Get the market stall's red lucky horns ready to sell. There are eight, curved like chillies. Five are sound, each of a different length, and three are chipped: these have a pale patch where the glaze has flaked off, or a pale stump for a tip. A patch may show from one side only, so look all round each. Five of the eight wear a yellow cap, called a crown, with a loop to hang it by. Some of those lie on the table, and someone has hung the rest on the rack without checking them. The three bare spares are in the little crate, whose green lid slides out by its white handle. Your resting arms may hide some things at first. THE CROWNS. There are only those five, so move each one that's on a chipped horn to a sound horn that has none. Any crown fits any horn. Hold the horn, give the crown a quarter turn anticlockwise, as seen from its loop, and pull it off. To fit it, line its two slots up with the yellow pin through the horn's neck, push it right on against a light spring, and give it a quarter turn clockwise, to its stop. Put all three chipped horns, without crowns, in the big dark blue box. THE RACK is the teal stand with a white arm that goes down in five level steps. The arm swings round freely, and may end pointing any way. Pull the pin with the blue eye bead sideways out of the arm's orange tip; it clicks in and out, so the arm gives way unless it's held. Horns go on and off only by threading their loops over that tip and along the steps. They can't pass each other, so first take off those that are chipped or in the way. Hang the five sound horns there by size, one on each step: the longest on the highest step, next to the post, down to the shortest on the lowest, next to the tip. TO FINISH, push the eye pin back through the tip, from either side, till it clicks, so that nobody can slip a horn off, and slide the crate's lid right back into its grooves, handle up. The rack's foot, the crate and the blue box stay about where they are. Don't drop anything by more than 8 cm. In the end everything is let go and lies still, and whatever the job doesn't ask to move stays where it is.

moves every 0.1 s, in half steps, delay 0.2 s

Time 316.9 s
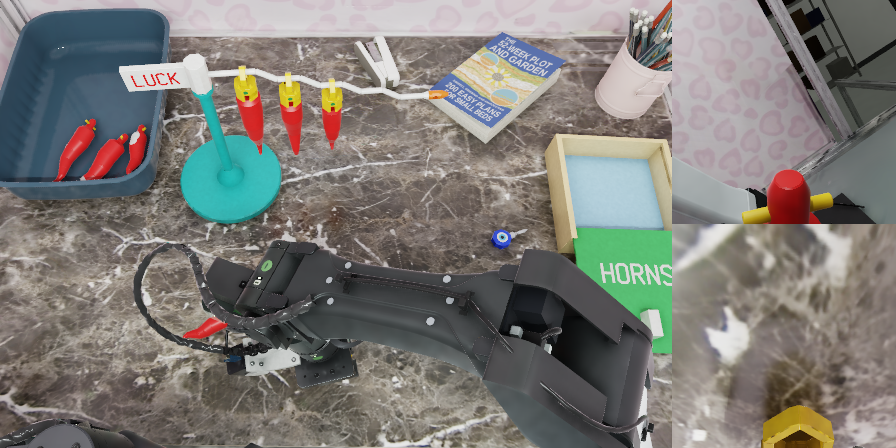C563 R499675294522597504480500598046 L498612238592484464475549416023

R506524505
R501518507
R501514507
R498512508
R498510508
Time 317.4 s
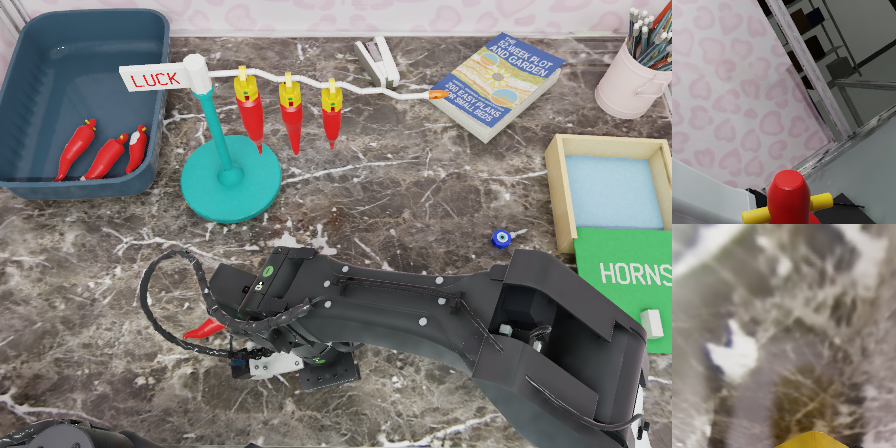C563 R500677293524597504480501598046 L498612238592484464475549416023

R498510508
R498508508
R499508506
R500506504
R497506505
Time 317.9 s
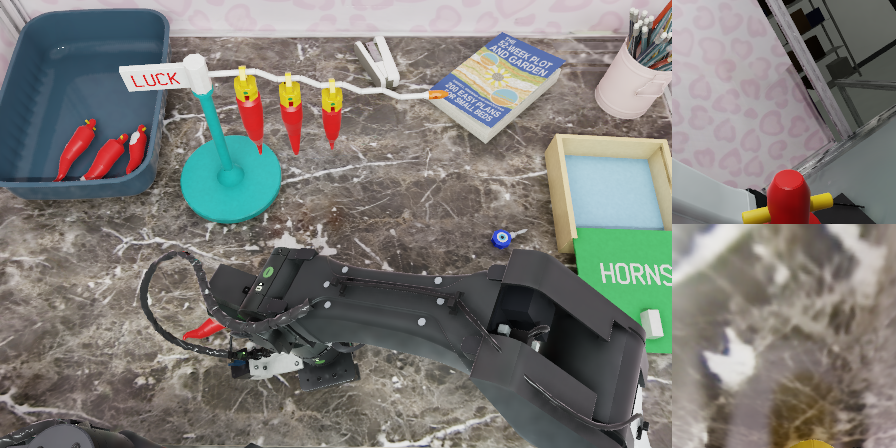C563 R500678293524597504480501598046 L498612238592484464475549416023

R497506505
R497506505
R498506504
R498506504
R498506504
R498506504
R498506504
R498506504
R498506504500500500460
R498506504500500500460
R499506502500500500475
R499506502500500500475
R499506502500500500475
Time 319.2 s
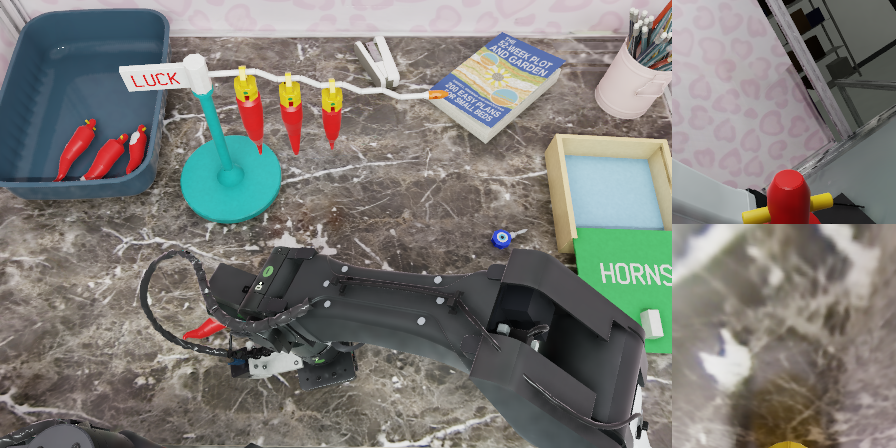C563 R500678294523597504480501598026 L498612238592484464475549416023

R499506502
R499506502
R504484500496500498490
R509462495496498496490
R506432496495496506490
R504404496493494519490
R500398496495492524490
R501378498494492539490
R504374496492490547490
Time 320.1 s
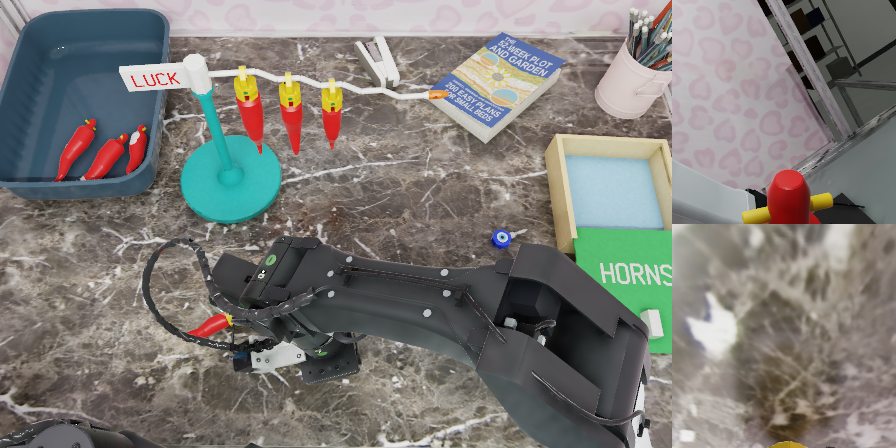C563 R501676295524597503481502598026 L498612238592484464475549416023

R508402488492490538490
R508404488491490540490
R507406486491488545490
R505418480492488538490
R505404485493488546490
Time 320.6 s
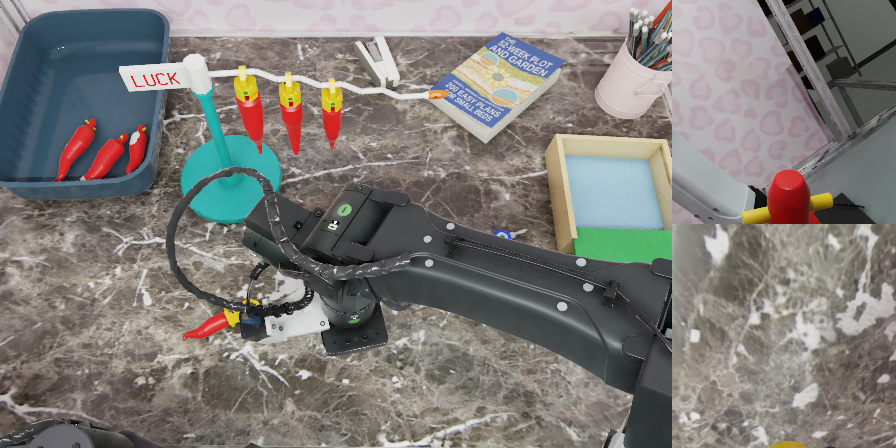C563 R503658298501600501479499598026 L498612238592484464475549416023

R503396486493488550490
R503412481493488541490
R505404485493488546490 L498492513496504498490
R505398480491486549490 L495486524491506496490
R503410477492488543490 L493482523492506494490
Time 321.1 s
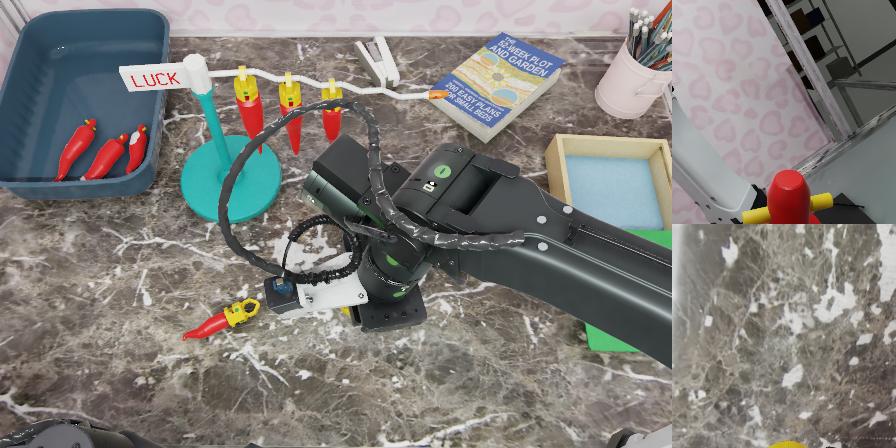C563 R506645300479598498478497598026 L498612238592484464475549416023

R505406476495488542490 L496484536489506495490
R502404474495486542490 L498486553487504496490
R503400475495486547490 L502490572486498497490
R503392479497488547490 L502490572486498497490
R502386479498488550490 L500484567487498494490
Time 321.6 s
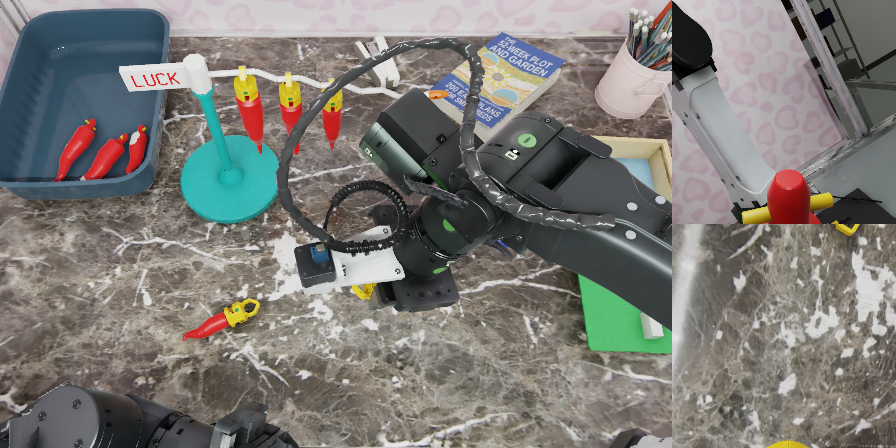C563 R508635301461592493477498597026 L499611249593483468478544413023

R499384475499486551490 L501482570487498494490
R498402472499488542490 L499474547491500491490
R499404470500488540490 L502470550494498490490
R501400471501488543490 L504466560494496490490
R503390475501488547490 L509470580493492492490
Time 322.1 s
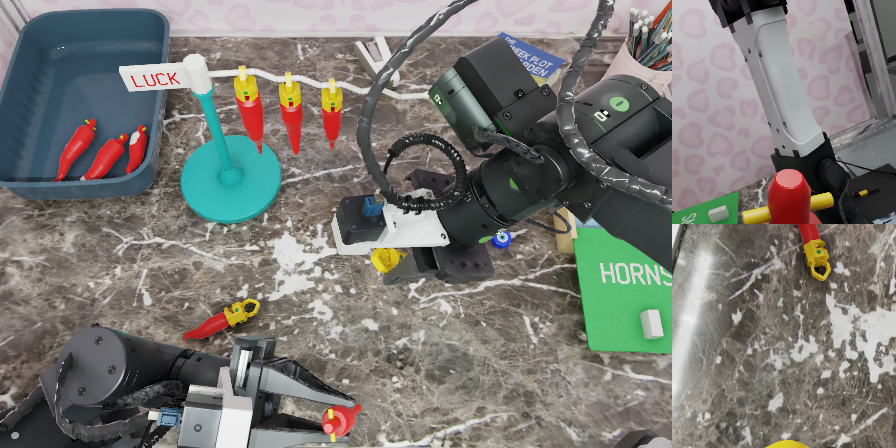C563 R511623303443582490477496597026 L501616265596485477483533407023

R504400473502490541490 L507472562493494492490
R502398470504488542490 L507474559495496493490
R503396468503488544490 L507476563492494494490
R504388469502488546490 L509482585490490497490
R504398469505490540490 L510484565490492497490
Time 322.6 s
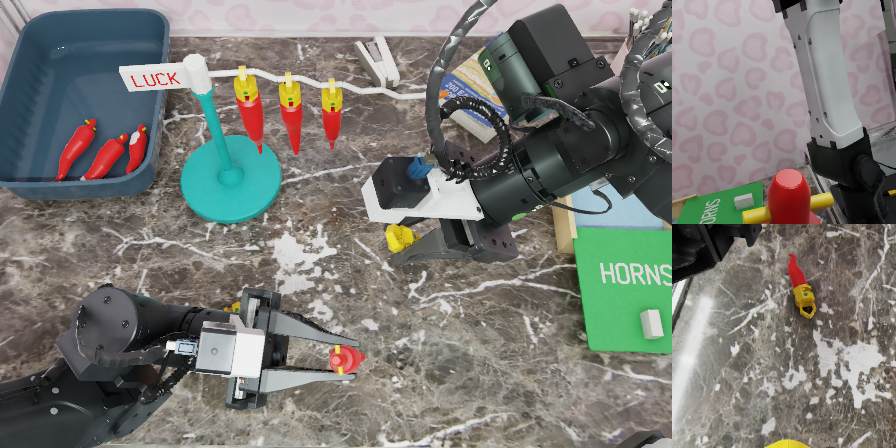C563 R512614305430571488477494597026 L502615279597483484488527404023

R503404468504490538490 L508484560493494496490
R503412468503490535490 L507486555493494496490
R503412470503492535490 L507488559493492496490
R505418471504492533490 L507488553495494497490
R502428470502492528490 L506486541496496498490
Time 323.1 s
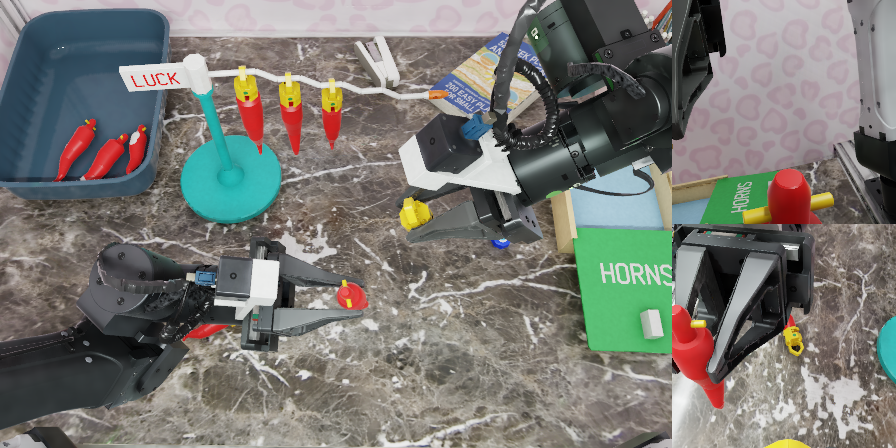C563 R514604307420559488478491597026 L504616292598484492495519402023

R500436469504492524490 L506486534
R498442472503492521490 L504488529499496497490
R499448475504494520490 L505494527
R500450478505494518490 L505492527496496498490
R502452479505496516490 L506490529
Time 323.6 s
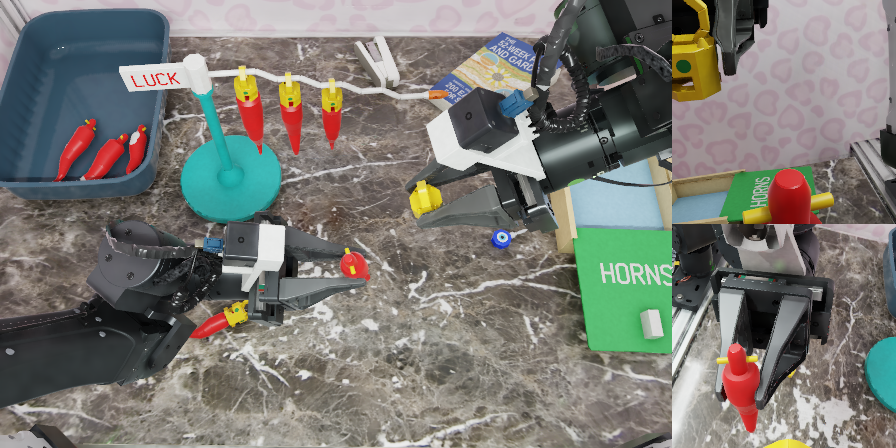C563 R515598307415552487479489597026 L505615298599484495498517402023

R501452480505496516490 L506488529
R499454479504496515490 L505490527499496497490
R498456477505494513490 L503490517
R497458474503494513490 L501488512
R496458471503494513490 L502488510
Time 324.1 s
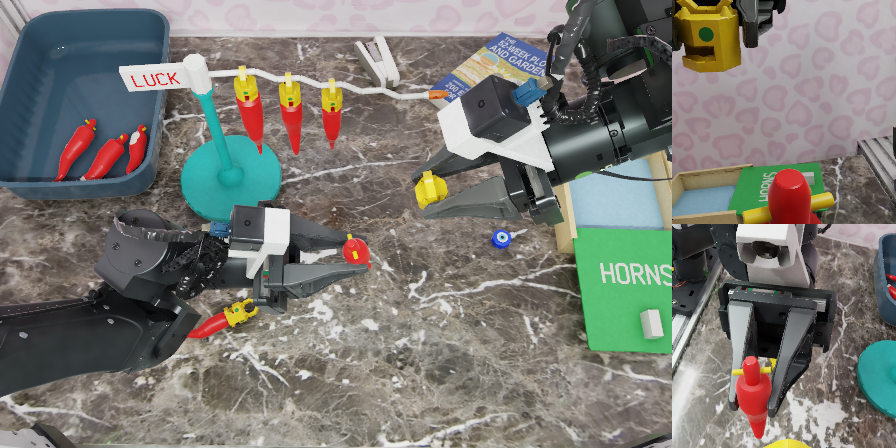C563 R516597308414550489480488597026 L505616302599484497499515401023

R496460471503494513490 L502488510
R496460471505494513490 L502488510
R497464474505496512490 L502488510
R499472479505496509490 L502492510
R501480485504498506490 L501498507
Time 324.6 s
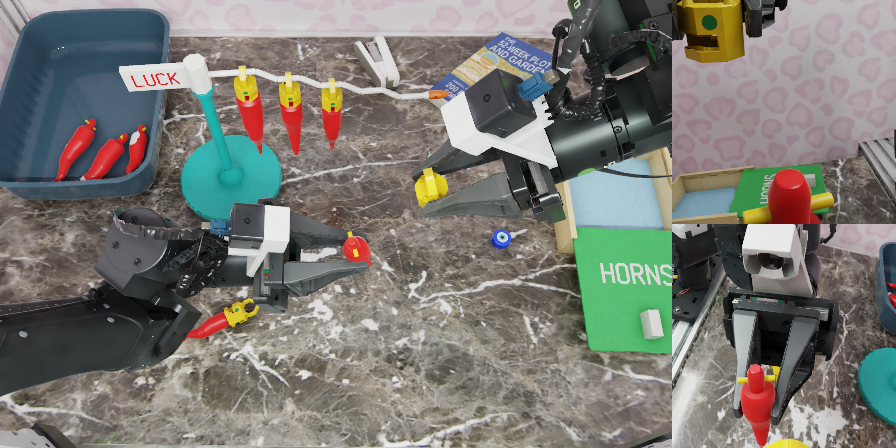C563 R516595308413548488479487597026 L505615303599484497500515401023

R501490494
hold
hold
hold
hold
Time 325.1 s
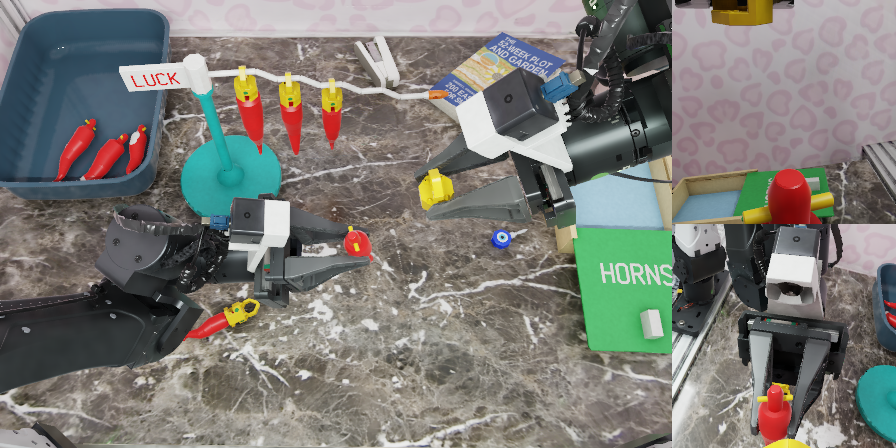C563 R516591305411544487478485596026 L506615304599483498500515401023

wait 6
R480508499497494496490
R459512498494488495490
R434516499495482493490
R427520504495482493490
R433520509496484494490
R458514513498492495490
R468516511
R473518505
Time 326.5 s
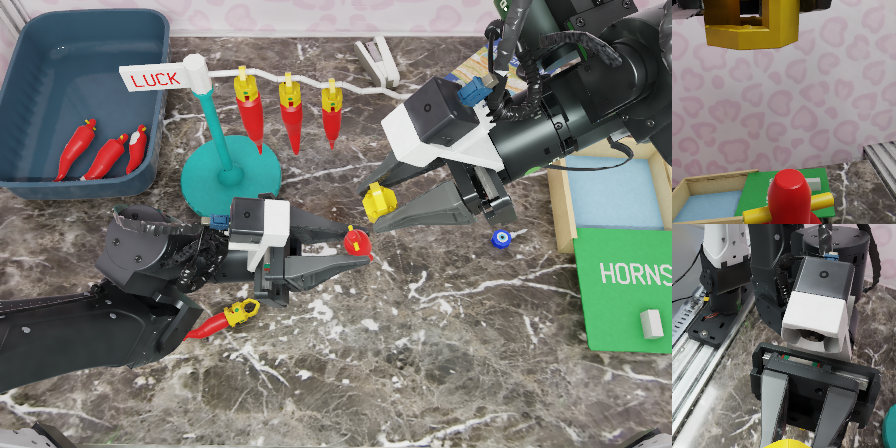C563 R504593303415545474465489593026 L506615304599483498501515401023

R470522501502500496490
R475524501
R487522503
R496522504
R502524501
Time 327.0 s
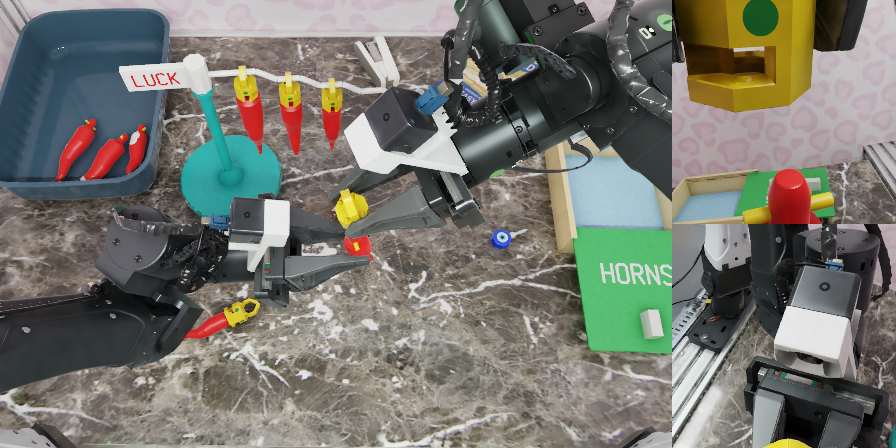C563 R499596303416545471463489592026 L506615304599483498501515401023

R503520499500502496490
R505516498
R505512498
R504512500
R504506500
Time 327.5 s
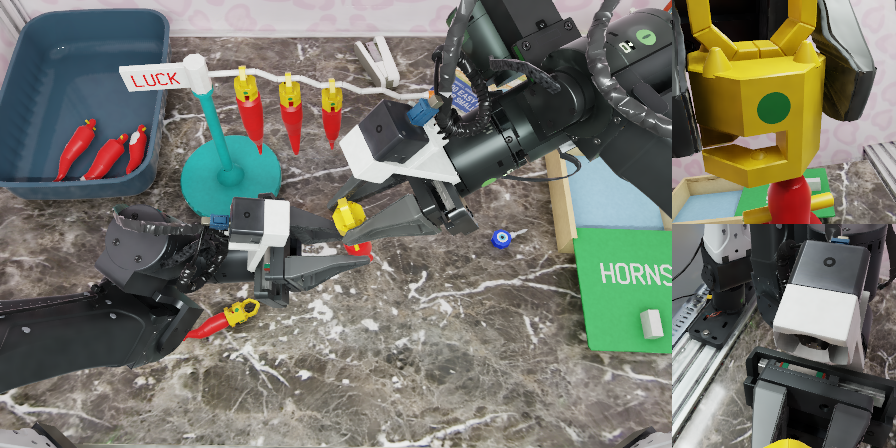C563 R499600303416546471463491592026 L506615304599483498501515401023

hold
hold
hold
hold
hold
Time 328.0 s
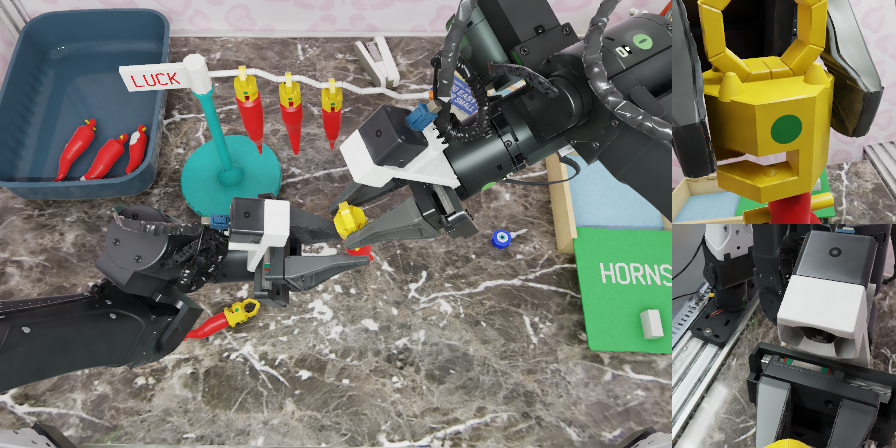C563 R499601303416546471463492593026 L506615304599483498501515401023

hold
hold
hold
hold
hold
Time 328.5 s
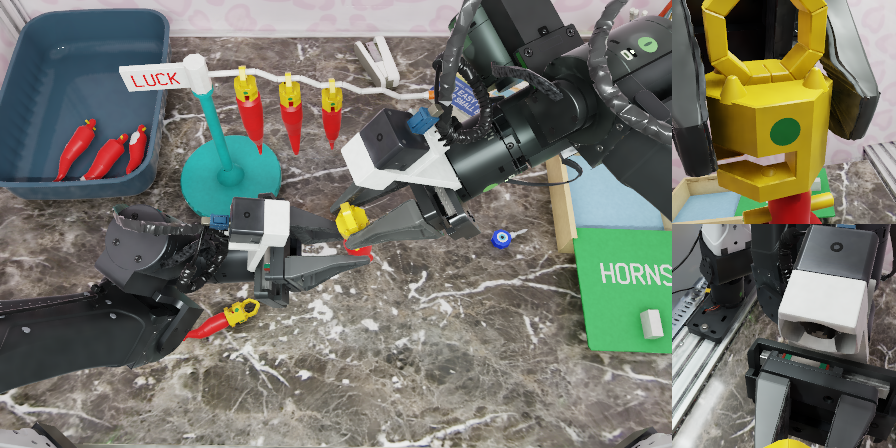C563 R500601303416547472463490593026 L506615304599483498501515401023

R498500495498498499490
R497502487498494499490
R497502487498494499490
R496500489
R496500489
R495500491
R496500494
R496500494
R496498494
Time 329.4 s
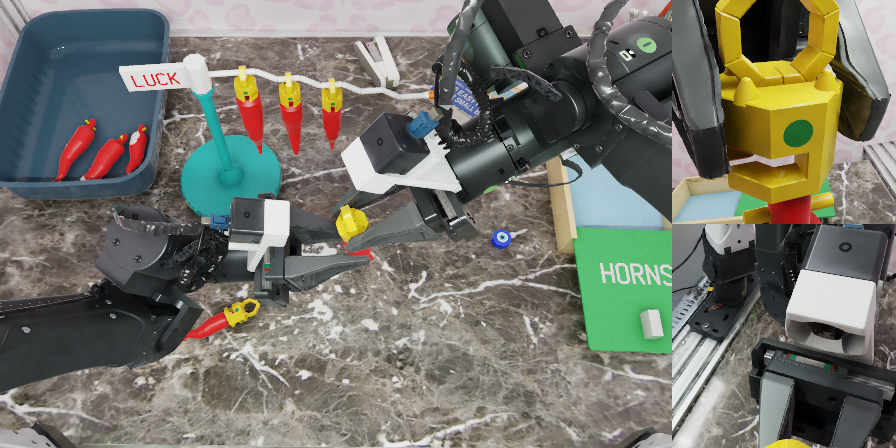C563 R500601302417547471462490592026 L506615304599483498501515401023

R496498498
hold
R498498504
hold
hold
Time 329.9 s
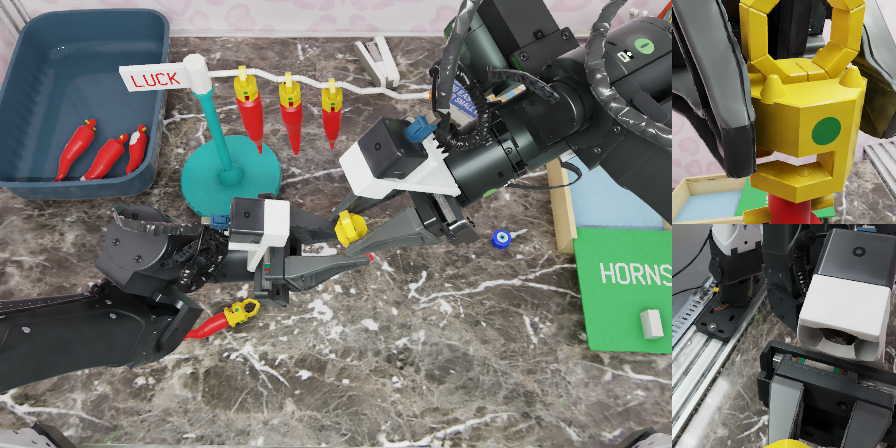C563 R500601301417548470461491592026 L506615304599483498501515401023

hold
hold
hold
hold
R500500500
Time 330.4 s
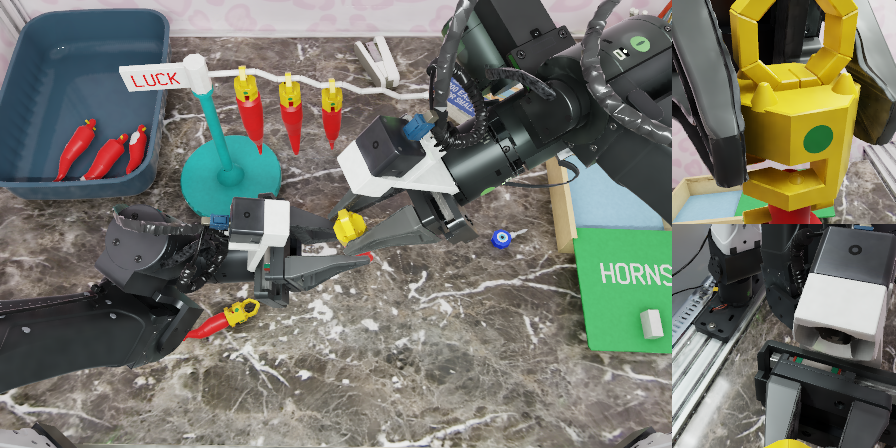C563 R499601301418548470461491592026 L506615304599483498501515401023

R501502503501502503490
R503508504
R503512504
R504518504 L500498500
R504520504
R505522509502506501490 L499496497503500499490
R505524512502508501490 L499492497
R505516509504508502490 L499492497
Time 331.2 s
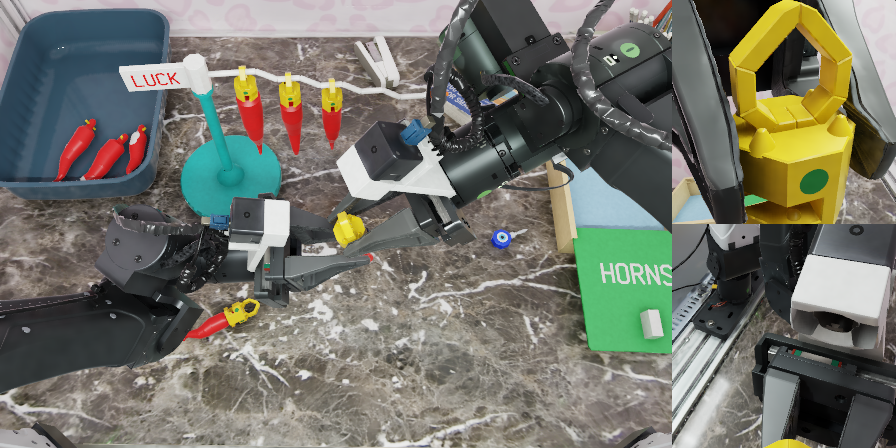C563 R499604302418548469461492592026 L506615304599483498501515401023

R504508506504512500490 L499490497504500497490
R503506508504516500490 L500486496506500496490
R505508509504520500490 L500486496506500496490
R506508510505524498490 L498484495507500495490
R506510510504524497490 L498484495507500495490
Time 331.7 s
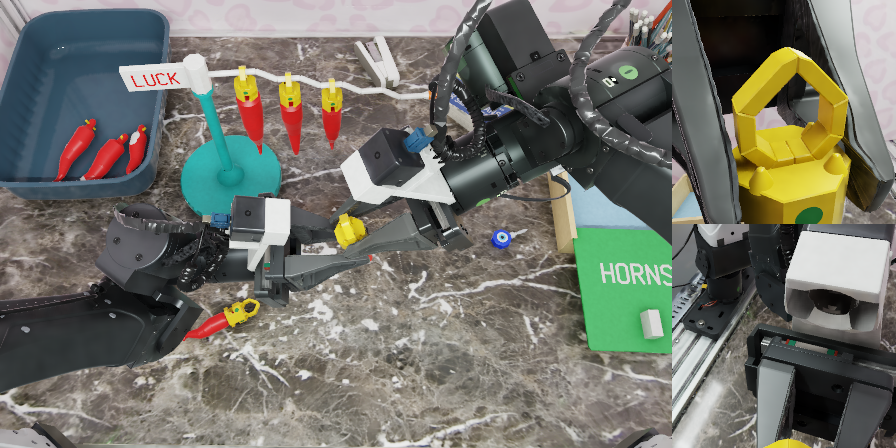C563 R500606303415546473465490593026 L505615304599484498501514401023

R505512509504524496490 L498484495507500495490
R507514504503520495490 L500484496507500495490
R510516498501516494490 L500484496507500495490
R510516498499512493490 L499486497506500496490
R510518498498504490490 L498488499
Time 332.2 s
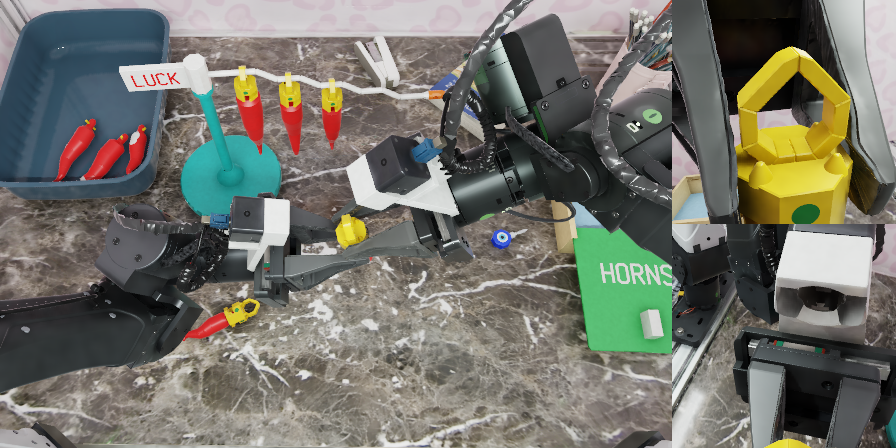C563 R500605303412544482474487596026 L505615304599483498501515401023

R510518498496498489490 L498490499
R509516500498498490490 L498492499
R507512504497500492490 L500496500501500498490
R506514501498502495490
R506514501498504495490
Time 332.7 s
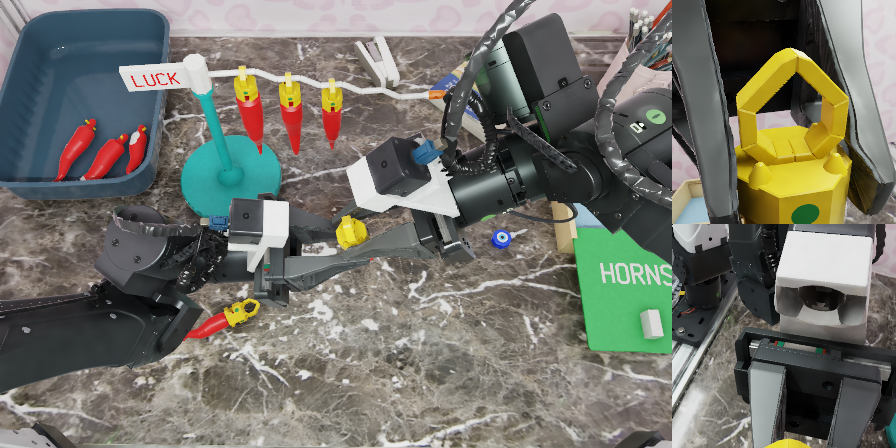C563 R500605302412545481473487595026 L506614304598483498501516401023

R506514501498504495490
R505516503497504492490
R505516503499504493490
R507516504499504493490
R507516504499504493490
R505516503499504493490
R505516503496504494490
R506514501496504494490
R504512500498502495490
R504512500
R503506499
R503506499
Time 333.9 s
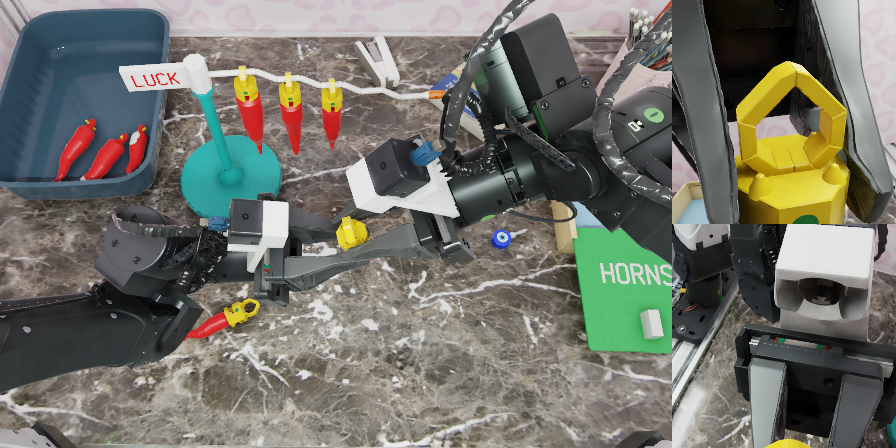C563 R500606302413545481473487595026 L506614304598482498501517401023

R503506499
R503504499
R503504499
R503504499
R503504499
R503504499
R503504499
R503504499
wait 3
L497496501
R501506507499506497490 L497490505502494496490
R500508513502512496490 L497482510504490493490
R498506517503522499490 L497482514502478492490
R497502521504532502490 L496482518499468488490
R496502522505538503490 L492480521499458488490
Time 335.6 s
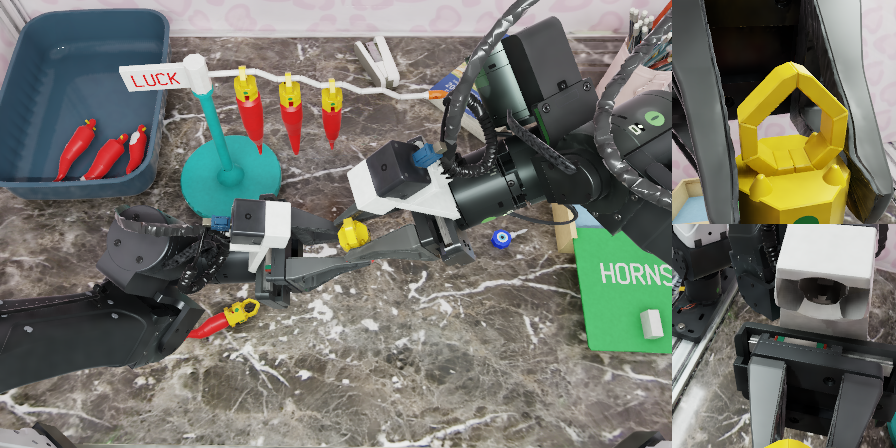C563 R500606302413545483474487596026 L506615304598483498500515401023

R494498521507540504490 L485476522500454487490
R493494523507540504490 L480470522501452485490
R493496523506542505490 L478470522501450485490
R496498522504544504490 L478472522501448485490
R497500521504546506490 L477472520501448485490
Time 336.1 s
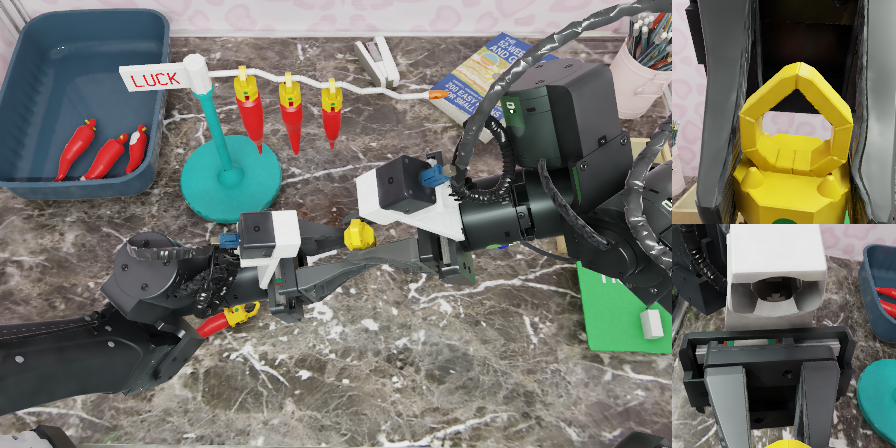C563 R501607303410544502494483598026 L507615304597481516518510402023

R499498520504546506490 L474468521502448483490
R499498520505546507490 L472468520502448483490
R498498517505544509490 L469468518502448483490
R499498515505544509490 L467468517502448483490
R500496513505542509490 L465468516502448483490
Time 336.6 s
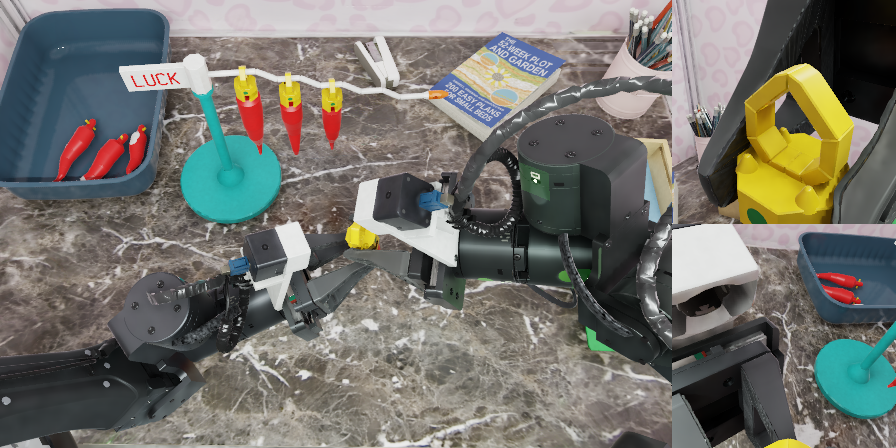C563 R502608304413541527519478596026 L508616305590480539541503409023

R500494513505540509490 L465466516502450483490
R499494511504538511490 L463466515503452484490
R500492509505536512490 L464468514503454484490
R498492504504532511490 L469470509503458486490
R498494499505530509490 L475472505503462486490
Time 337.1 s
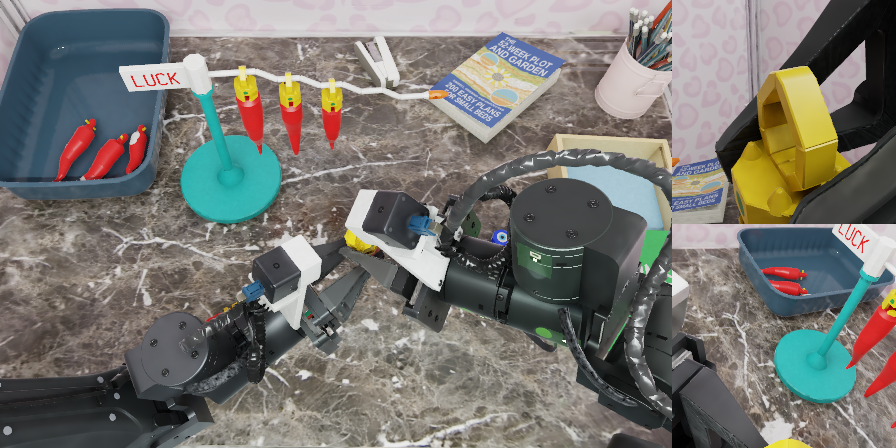C563 R502608305420536548541474587026 L508616305577480560561499421023

R496492498503518508490 L481474506504474488490
R493490496500508509490 L488476507504484491490
R491482500499504511490 L487480513505486494490
R490474502502504514490 L486486515504486496490
R490468502503504517490 L485490517504486497490
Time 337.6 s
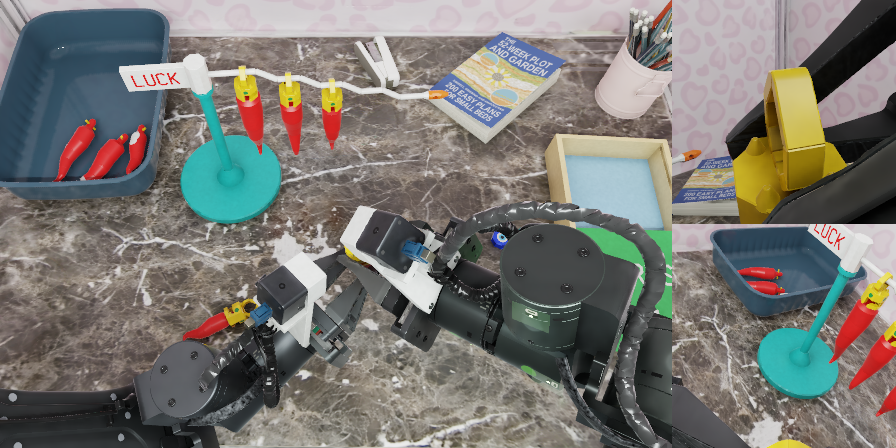C563 R502608303424534556549472583026 L508617303571480568568497427023

R490468502501504516490 L486490515504486497490
R488470501502504514490 L486490515504486497490
R487472503502504514490 L486490515504486497490
R487470503502504514490 L486490515502486496490
R488470501501502516490 L486490515502486496490
R490468502501502516490 L486490515502486496490
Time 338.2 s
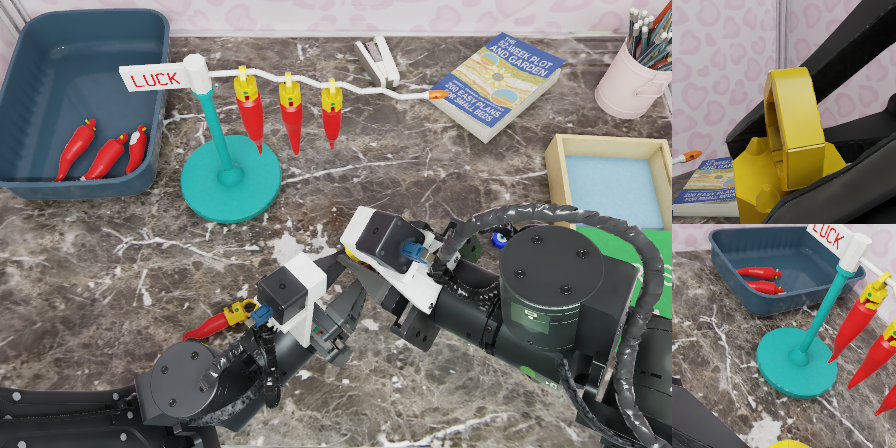C563 R502608303425534557549471582026 L508617303571480568569497427023

R490470502501502516490 L486490515501486498490
R490472502502502514490 L488492514501488498490
R493476501501502512490 L489494513499490497490
R493478501502500510490 L492496512499492497490
R494484499501498507490 L494498508
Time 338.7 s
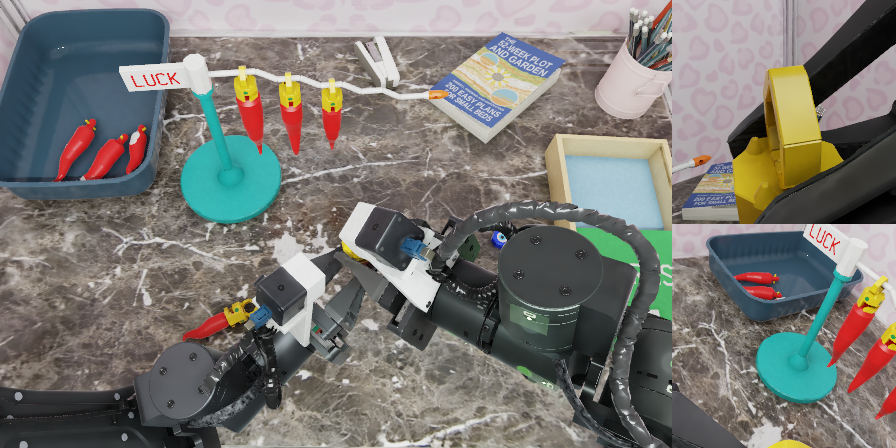C563 R501607304425532558551473582026 L507616304569478569571499430023

R496486496 L496500507
R496488494 L498502504
R496490494 L498504504
R496492494 L499506502
R496492494 L499506502
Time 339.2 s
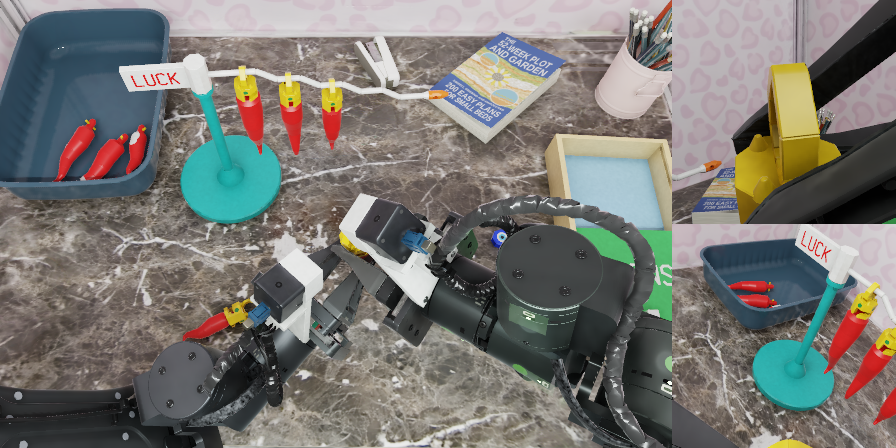C563 R500606304425530559553474581026 L506615305566477571573498431023

R496494494 L499506502
R498494495 L499506502
R498494495 L499506502
R500494496 L499506502
R500494496 L499506502
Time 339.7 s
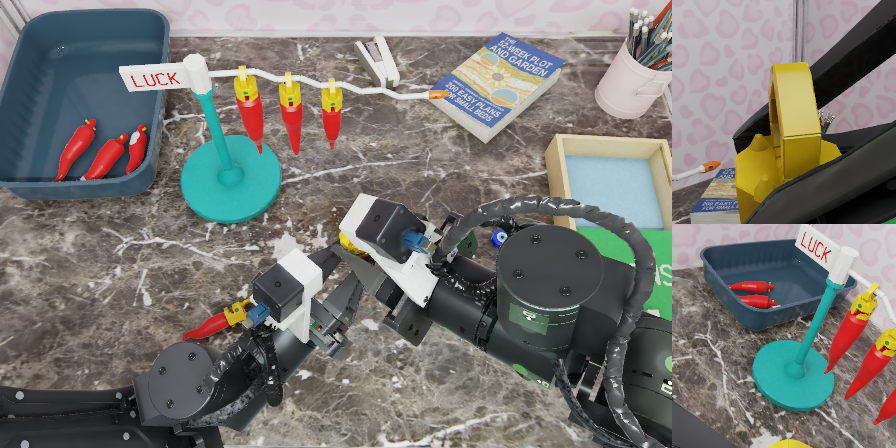C563 R500606304425530559553474581026 L507615305566477571573498431023

R500496496 L499508502
R499498497 L499508502
R499498497 L499508502
R499498497 L499508502
R499498497 L499508502
R499498497 L499508502
R499498497 L499508502
L499508502
L499508502
L499508502
R502504496499500497490 L499502502
R502510496 L497498501500500500490
R502510496498500495523
R502510496498500495523
R502508496498500495520
